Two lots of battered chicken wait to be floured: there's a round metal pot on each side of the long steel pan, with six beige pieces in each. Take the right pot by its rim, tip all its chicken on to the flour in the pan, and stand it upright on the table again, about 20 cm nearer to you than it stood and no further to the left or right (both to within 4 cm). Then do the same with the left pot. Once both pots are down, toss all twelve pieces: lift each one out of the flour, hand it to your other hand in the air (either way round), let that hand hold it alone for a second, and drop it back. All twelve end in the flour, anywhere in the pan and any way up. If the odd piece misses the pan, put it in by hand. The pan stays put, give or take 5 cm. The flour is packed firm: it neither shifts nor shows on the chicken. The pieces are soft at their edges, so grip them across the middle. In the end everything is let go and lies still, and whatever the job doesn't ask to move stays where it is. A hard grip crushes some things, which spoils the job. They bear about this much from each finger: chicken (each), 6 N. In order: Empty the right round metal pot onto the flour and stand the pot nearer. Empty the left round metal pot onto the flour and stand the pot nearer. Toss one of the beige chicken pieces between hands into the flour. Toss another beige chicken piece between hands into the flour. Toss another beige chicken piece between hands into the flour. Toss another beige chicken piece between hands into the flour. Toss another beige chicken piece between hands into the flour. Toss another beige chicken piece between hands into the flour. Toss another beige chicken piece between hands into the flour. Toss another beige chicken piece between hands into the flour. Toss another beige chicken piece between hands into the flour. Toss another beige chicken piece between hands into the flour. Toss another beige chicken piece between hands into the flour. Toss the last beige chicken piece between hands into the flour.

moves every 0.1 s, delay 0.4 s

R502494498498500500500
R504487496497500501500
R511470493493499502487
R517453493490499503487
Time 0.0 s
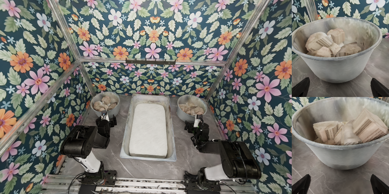C546 R593692368508542591599505489092 L428689378481525595598505519093

R524455502485497504477
R526471506479495505484
R525500511475494506476
R522515514475493507484
R519516517478493507492
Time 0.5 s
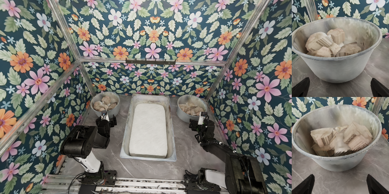C546 R598679367510544589599506486076 L428689378481525595598505519093

R520507522482494506495
R522498525486494505495
R523495525487495505500
R514498515490496504500
R511501511490496504500
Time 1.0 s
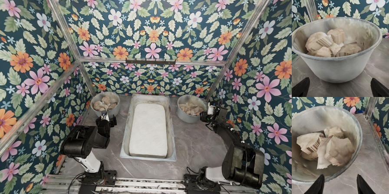C546 R613675376505564577598509485048 L428689378481525595598505519093

R508502509491496504500
R512499513492496504500
R512498511493497504500
R508499508493497504500
R505499505494498503500
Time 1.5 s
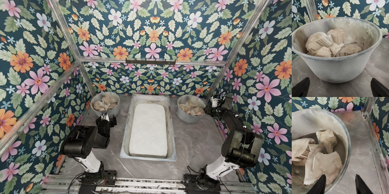C546 R621673385501572569598511487044 L428689378481525595598505519093

R501500502496498503500
R501500501496498503500
R503500503497498503500
R505498507497498502500
R505498506497498502500
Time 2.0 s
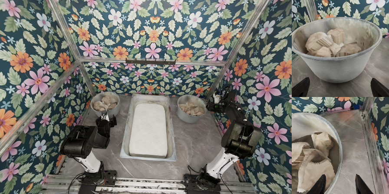C546 R627673390498578563598513487044 L428689378481525595598505519093

R504499505497498502500
R502499502498499502500
R500500500499499502500
hold
hold
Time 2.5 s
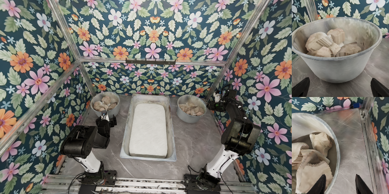C546 R629673392497580560598513488044 L428689378481525595598505519093

hold
R499503504
R498507508
R498517517501499502500
R496524524
R497518523503499501500
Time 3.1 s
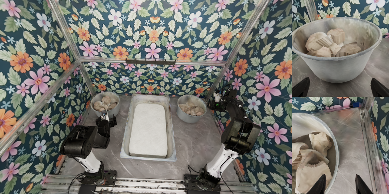C546 R630673392496581559598514488044 L428689378481525595598505519093

R496514524504499501500
R497508523505500500500
R498507523505500500500
R497507521504500500500
R496506519504501500485
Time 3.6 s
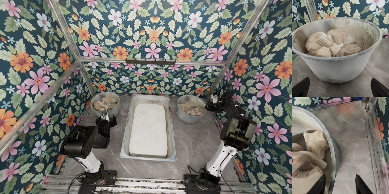C546 R630682396494582556598516488044 L428689378481525595598505519093

R496503517504501500485
R496502516504501500492
R497503514503501499500
R498504514
R498502512
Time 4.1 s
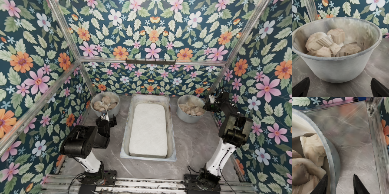C546 R629687400493582558598516489037 L428689378481525595598505519093

R498500511
R498498510
R499498509
R500498508
R501498507
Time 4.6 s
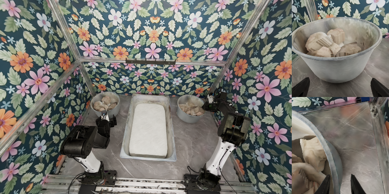C546 R628689403493581559598517490030 L428689378481525595598505519093

R501498507
R501499507
R501499506
R500499504
R501499502
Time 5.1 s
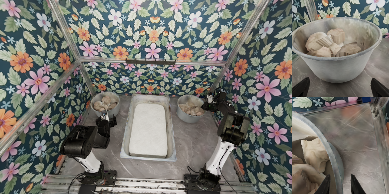C546 R627689404493580559598517490030 L428689378481525595598505519093

hold
hold
hold
hold
R500501499500500501470
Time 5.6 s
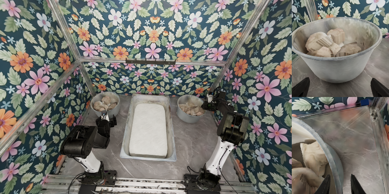C546 R627689406494580560598516488030 L428689378481525595598505519093

R500500499500500501470
R500500499500500500489
R501501499499500500492
R501501499499500500492
R501501499499500500492
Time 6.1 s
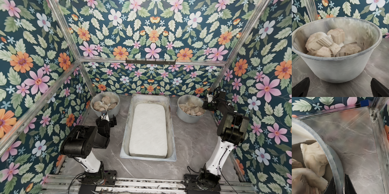C546 R627689406494579560598516489009 L428689378481525595598505519093

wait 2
R500492497
R500485496
R499468492498500502492
R497451489498499502492
R494435485500498503492
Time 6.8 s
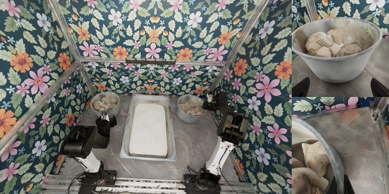C546 R627689406493579560598516489008 L428689378481525595598505519093

R489423485503497505492
R487428492508497506492
R481417492512496507492
R481424497514497507492
R481427500516497506492
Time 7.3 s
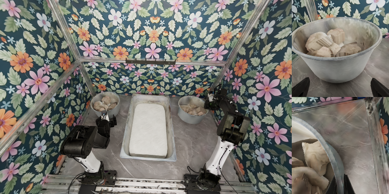C546 R629685401497586550598512486008 L428689378481525595598505519093

R483429504518497506492
R480414500519497505492
R480416501519497505492
R480418502519497505492
R482424504519497505492
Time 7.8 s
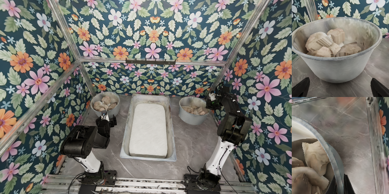C546 R628681397495590543598512486008 L428689378481525595598505519093

R476416497519496506492
R476421498518496506492
R477424499518496506492
R478428502519496506492
R472417497519495506492
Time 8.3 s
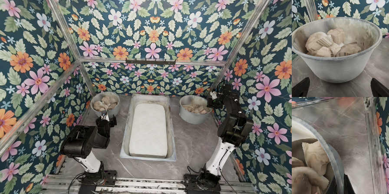C546 R628675395496590544598512486008 L428689378481525595598505519093

R472420497518495506492
R473423498518495506492
R475429500519496506492
R467424493518495506492
R468428493518495507492
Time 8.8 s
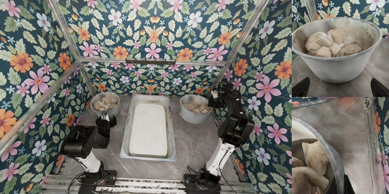C546 R626670393496590543598512486008 L428689378481525595598505519093

R470430495518495507492
R474433498518496507492
R467426492518496507492
R468429494518496507492
R469431495518496507492
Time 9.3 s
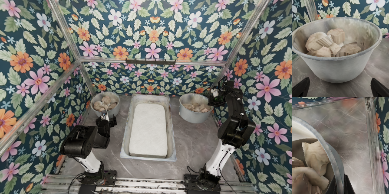C546 R623664391495590543599511488008 L428689378481525595598505519093

R466432493519496508492
R465435491519496508492
R463437489518496508492
R463441488517496508492
R465447490516497509492
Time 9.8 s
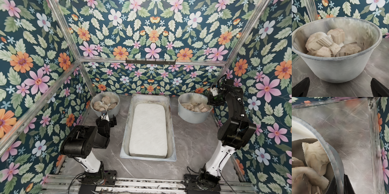C546 R620660389495590543599510490008 L428689378481525595598505519093

R469452492514498509492
R472455492514498509492
R473455493514498509492
R473454492515499509492
R472452493515499509492
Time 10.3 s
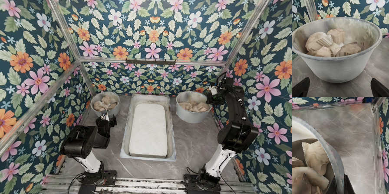C546 R614654386494588546599510494008 L428689378481525595598505519093

R474452494516499509492
R476453497516498509492
R479455498516499509492
R480455499516499509492
R480456499516499509492
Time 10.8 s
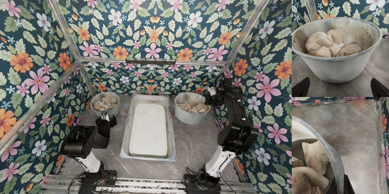C546 R611654385494589545599510494008 L428689378481525595598505519093

R481455499516498508492
R481456500516498508492
R481462501514497508492
R482472503511496508492
R484484504507495507492
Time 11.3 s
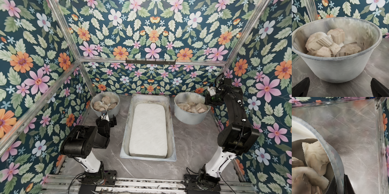C546 R610653384494589546599511493008 L428689378481525595598505519093

R488495505503496506492
R493499505501497504492
R497500504501498503492
R499500504
R501501503
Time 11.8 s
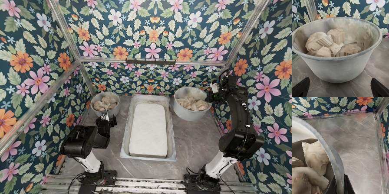C546 R607642383492582556599514494008 L428689378481525595598505519093

R502501503
R502501503
R501502502
R501502502
R501502502
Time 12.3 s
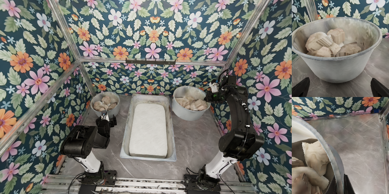C546 R605642383487581557598518497008 L428689378481525595598505519093

R501501502
hold
hold
hold
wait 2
R495495499503499497492
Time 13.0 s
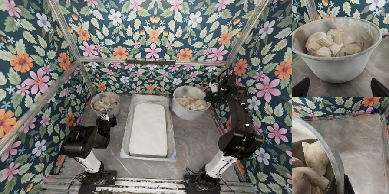C546 R605642384487581557598518497008 L428689378481525595598505519093

R490490500506497495492
R482479501512495491492
R474471500518493487492
R470462498522492483492
R471455498525493481492
R476453502527495480492
R481454506528497480492
R484457509529499480492
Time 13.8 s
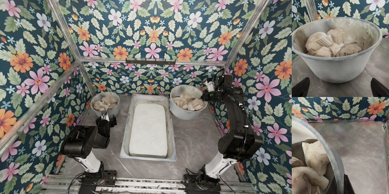C546 R598640386486577562599513506008 L428689378481525595598505519093

R485458511530500480492
R484456511532500480492
R483452510535501480492
R483448509537501481492
R483444509540502482492
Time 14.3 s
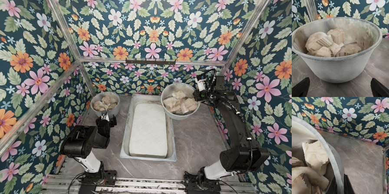C546 R581630385484564575596494526008 L428689378481525595598505519093

R483442507541503484492
R482440506543503485492
R481440502544504486492
R481439498545504487492
R496442500538509491492
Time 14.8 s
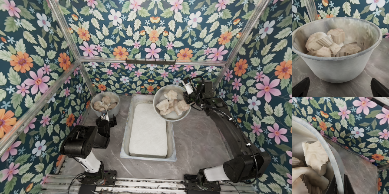C546 R564628385481551584587469539008 L428689378481525595598505519093

R498444497537510493492
R496443494538510494492
R503442495537512496492
R500441490538512497492
R498439485538511498492
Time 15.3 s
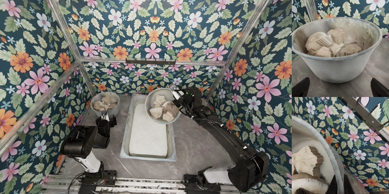C546 R546627383470533589571446544008 L428689378481525595598505519093

R500436484539512500492
R499431480539511501492
R511427487536513506492
R523425493532516509492
R533427499528519512492
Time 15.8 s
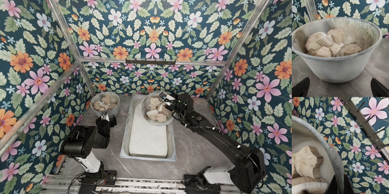C546 R533631379463522590557429541008 L428689378481525595598505519093

R537430501526520512492
R537434500524519512492
R536436500523518512492
R521438491527515509492
R509443488528512508492
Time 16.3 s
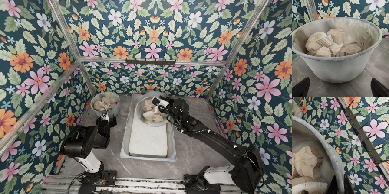C546 R524630375456514589549421537008 L428689378481525595598505519093

R495450482529509505492
R485457476527504503492
R484461475526503502492
R489462474528503501492
R494461474530502500492
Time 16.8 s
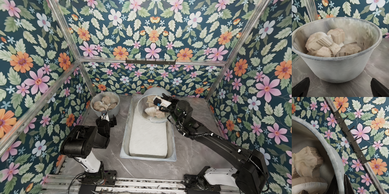C546 R526622372461502592549416522008 L428689378481525595598505519093

R499463473532502499492
R503463472533501498492
R505464469535499498492
R507462467536497498492
R510461466537496499492
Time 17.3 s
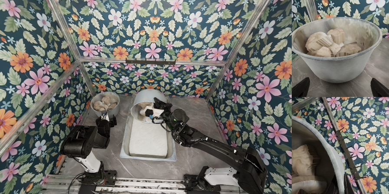C546 R514621361449490585536407511008 L428689378481525595598505519093

R511461465538495499493
R514463466538495500492
R515465469537496500492
R516466478532499502493
R517470483530501502493
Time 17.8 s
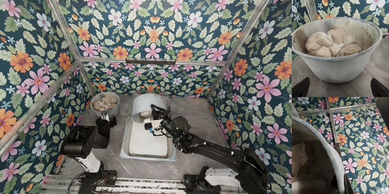C546 R510625351434483573518402493008 L428689378481525595598505519093

R517476488527502502493
R517482490524503502492
R515490494520504501493
R510503499514505498493
R505518506509505494492
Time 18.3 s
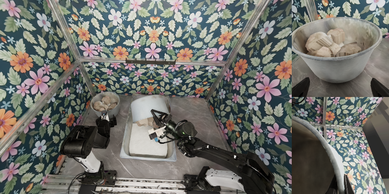C546 R510622341422472556514405471008 L428689378481525595598505519093

R502527510505506492493
R502531513503507491492
R501528514501508493492
R501524515500508495492
R501521517499509496493
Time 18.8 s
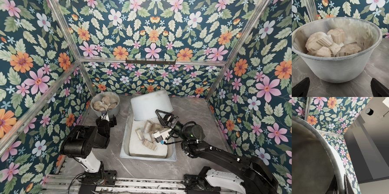C546 R514613334420456540520416449008 L428689378481525595598505519093

R502520518498510497493
R502520520497511497493
R502521521497511497492
R501519521496511498492
R501515520496510499492
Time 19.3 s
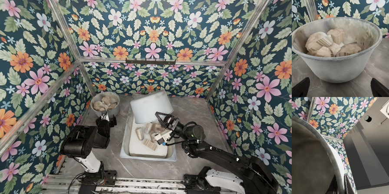C546 R514615332416458536518418446008 L428689378481525595598505519093

R502510516496508500492
R503504510497506501492
R503499505499503501492
R501498502
hold
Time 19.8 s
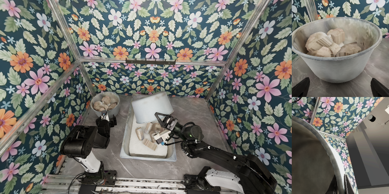C546 R514620335417461540512417446008 L428689378481525595598505519093

R499499498
R499499498
R502497501497500502492
R504496503495502505492
R511493509489505510492
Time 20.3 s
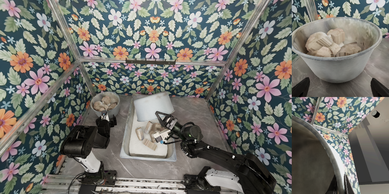C546 R515621338420461545510416447008 L428689378481525595598505519093

R517491513485507514492
R524488515482509517493
R530486514481509519492
R536487515480509519493
R539490516479509519492
R542496519477508518492
R544501521476508517493
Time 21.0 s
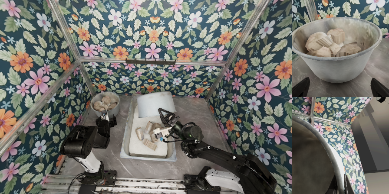C546 R520618342429458557516412456008 L428689378481525595598505519093

R530506516480504512492
R529507514481503512492
R530507514481502513492
R525506511483501512492
R530503510483502513492
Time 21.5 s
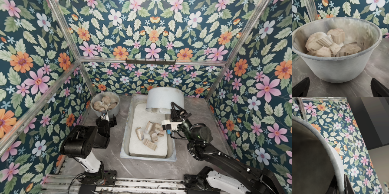C546 R537611347449455574532411468008 L428689378481525595598505519093

R533502510483501515492
R530500509485500514493
R533499509485501515492
R532498507485500517492
R528498505487498516492
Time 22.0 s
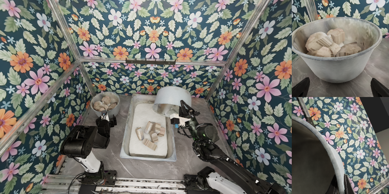C546 R550614351463463585541411479008 L428689378481525595598505519093

R530502504487499517492
R530506505486499517492
R527507504486498517492
R528509504486498518492
R528509503487498519492
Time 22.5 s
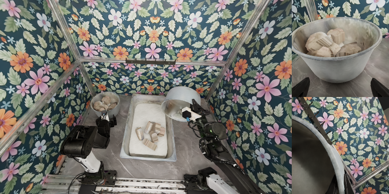C546 R567615356479472594552415487008 L428689378481525595598505519093

R526509503488498519492
R526509502488498519492
R528508503487499520492
R524507503488499519492
R525509505487499520492
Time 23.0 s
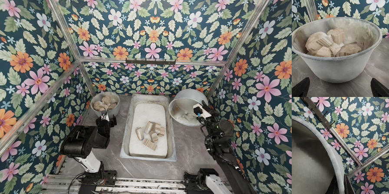C546 R583621358491485598563423494008 L428689378481525595598505519093

R527513505485500522492
R521513505486499520492
R522514504485500522492
R524516503484501523492
R516513502487500521492
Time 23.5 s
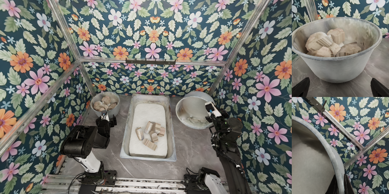C546 R597625359501494600572431496008 L428689378481525595598505519093

R518516501485502522492
R519519501484503524492
R521525501481504527492
R524531499480506529492
R517541496479506530492
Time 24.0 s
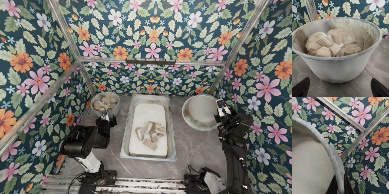C546 R613629360510511599583444498008 L428689378481525595598505519093

R510549494479506531492
R502554492479506532492
R498556491479508532492
R495541491484506526492
R494540490484508526492
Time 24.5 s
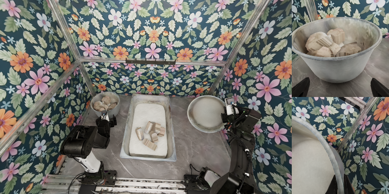C546 R625636360518530594591459496008 L428689378481525595598505519093

R493542488484509527492
R492550487481511529492
R490556484479512531492
R488558482478513532492
R485558480478513532492
